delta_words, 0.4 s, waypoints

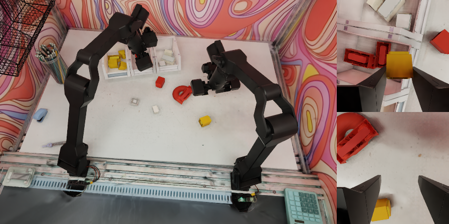R 194 721 480, -4 99 16, 98 1 20, 50. L -95 689 644, 18 94 29, 35 22 -91, 27. Camera 811, 2 88 47, 100 -2 0

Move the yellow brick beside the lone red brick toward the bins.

R left 12 down 12 near 41 tipnear 2 ccw 42 tipright 6 L left 110 up 15 away 63 tipaway 7 cw 5 tipleft 5 close 27
